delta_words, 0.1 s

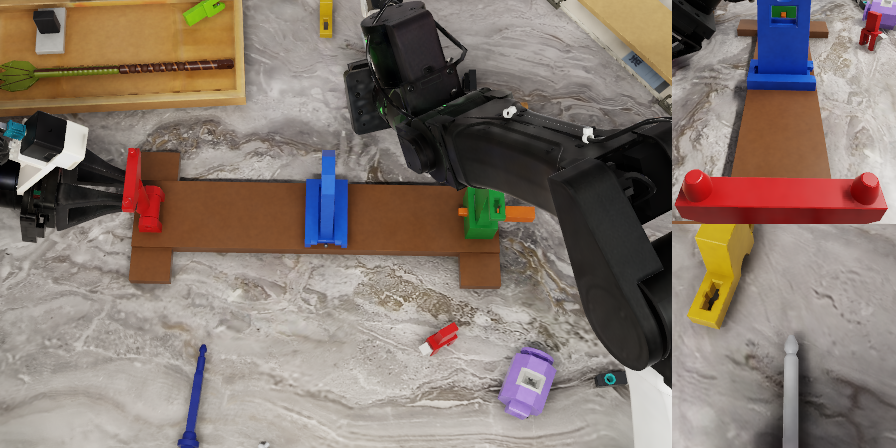R 66 819 494, -18 71 68, 97 0 26, 35. L -181 767 330, 97 26 -2, -1 -1 -100, 15. Camera 834, 2 93 36, 100 -3 0

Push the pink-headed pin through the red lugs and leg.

R right 0 tipaway 0 close 35 L right 0 tipaway 0 close 15
